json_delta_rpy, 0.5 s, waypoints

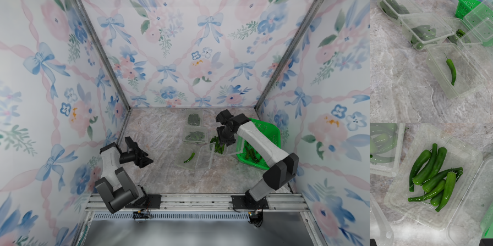R 268 -168 170, 25 1 -97, 11 -99 2, 34. L 204 281 128, 45 -79 -41, -70 -60 39, 74. Camera -126 59 886, 62 1 -78, 1 -100 -1

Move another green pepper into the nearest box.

{"right": {"position": {"x": 93.5, "y": -29.4, "z": -110.1}, "rotation": {"roll": -9.1, "pitch": 9.6, "yaw": -11.8}, "grip": 0.45}, "left": {"position": {"x": 0.3, "y": -0.1, "z": 0.2}, "rotation": {"roll": -0.1, "pitch": -0.1, "yaw": 0.0}}}
